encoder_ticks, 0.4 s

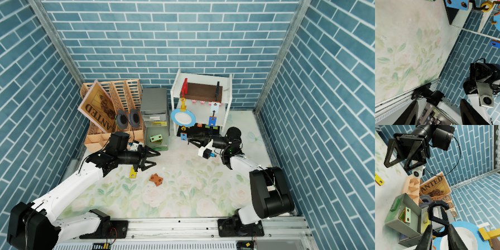R joints 11 86 41 53 -71 -60, 312 -85 266, 15 99 4, 38 -10 92, 21. L joints -24 69 50 -26 41 -75, 246 75 202, 22 -82 -53, 44 -40 81, 54. Camera -128 -60 894, 64 -1 -77, -1 -100 1
2168,3027,2514,2647,1242,1362,21,1779,2829,2619,1749,2514,1192,54

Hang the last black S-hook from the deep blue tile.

2032,3117,2490,2749,1208,1754,16,1669,2910,2710,1524,2201,1008,54
